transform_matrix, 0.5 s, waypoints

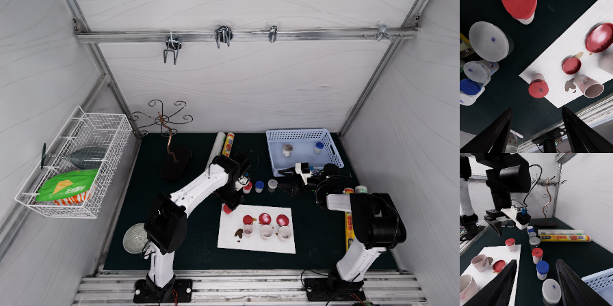R 367 -144 161, 22 98 -3, 98 -22 1, 58. L 293 73 115, 0 0 -100, -75 -66 0, 75. Camera -83 62 905, 62 0 -78, -1 -100 -1
right matrix: 0.000 0.976 0.220 0.367 0.032 -0.220 0.975 -0.144 1.000 0.007 -0.031 0.161; gripper: 0.058
left matrix: 0.664 -0.748 -0.004 0.293 -0.748 -0.664 0.000 0.073 -0.003 0.003 -1.000 0.115; gripper: 0.075

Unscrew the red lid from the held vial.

right matrix: 0.000 0.975 0.223 0.367 0.032 -0.223 0.974 -0.144 0.999 0.007 -0.032 0.161; gripper: 0.059
left matrix: 0.664 -0.748 -0.006 0.290 -0.748 -0.664 0.000 0.072 -0.004 0.004 -1.000 0.060; gripper: 0.074
